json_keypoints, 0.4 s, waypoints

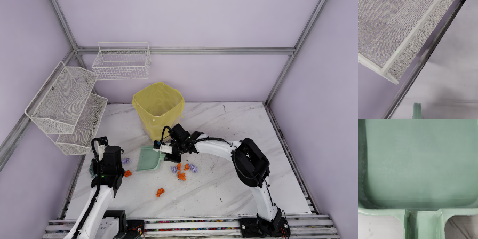R 314 116 55, 8 56 -82, 100 -9 4, 24. L 263 414 157, 60 67 -44, 52 -74 -42, 8. Camera -128 71 893, 63 -2 -77, -2 -100 1
{"right": {"points": [303.8, 48.6, 153.6, 291.6, 118.3, 54.3, 335.5, 114.3, 55.9]}, "left": {"points": [190.4, 334.5, 209.1, 270.3, 404.1, 151.1, 255.7, 424.9, 162.7]}}

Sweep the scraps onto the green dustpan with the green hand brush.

{"right": {"points": [300.7, 47.9, 151.5, 298.5, 114.8, 51.4, 318.4, 113.0, 51.7]}, "left": {"points": [190.2, 334.5, 207.3, 268.2, 405.7, 149.3, 257.9, 420.8, 157.4]}}
